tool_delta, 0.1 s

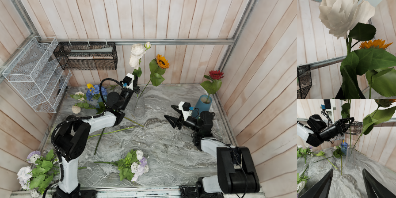R 112 675 466, -83 1 55, 55 1 83, 70. L -55 544 609, 45 -45 77, 89 19 -41, 2. Camera 901, 0 77 63, 100 0 0

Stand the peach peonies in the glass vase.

R500500500500500500501 L468508492499492502498
